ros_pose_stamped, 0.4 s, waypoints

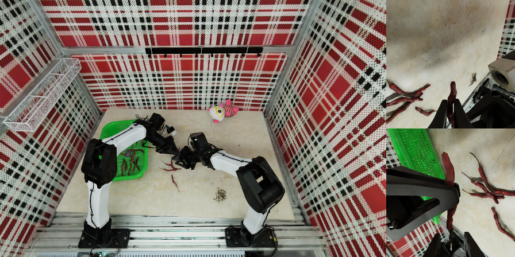R 310 16 117, 15 81 -56, -31 -50 -81, 27. L 366 17 103, -14 -69 -71, -14 -69 71, 8. Camera -127 -70 878, 64 0 -77, 0 -100 0
right_pose: {position: {x: 0.3102, y: 0.0155, z: 0.1166}, orientation: {x: -0.865, y: 0.177, z: 0.007, w: 0.470}}
right_gripper: {position: 0.0265}
left_pose: {position: {x: 0.3664, y: 0.0173, z: 0.1027}, orientation: {x: 0.919, y: -0.090, z: -0.037, w: 0.381}}
left_gripper: {position: 0.0075}

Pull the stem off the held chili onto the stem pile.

right_gripper: {position: 0.0001}
left_pose: {position: {x: 0.3664, y: 0.0173, z: 0.1027}, orientation: {x: 0.919, y: -0.091, z: -0.036, w: 0.381}}
left_gripper: {position: 0.0033}
